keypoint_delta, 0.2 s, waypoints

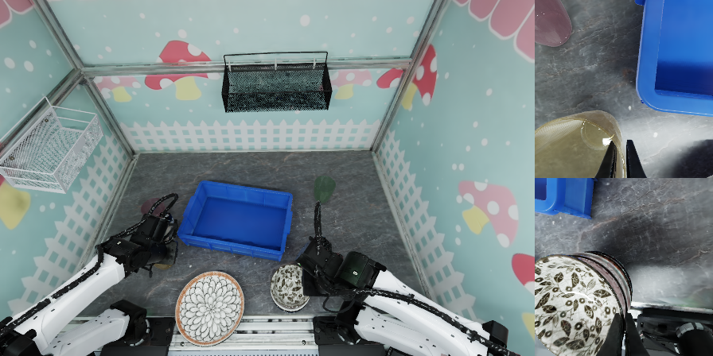R 120 748 227, -18 95 24, 98 18 1, 3. L -324 794 346, 1 90 44, 100 3 -8, 6. Camera 880, -1 77 63, 100 1 0

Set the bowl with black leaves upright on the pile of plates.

R505495495495496506486496506 L497479498495501498507501498
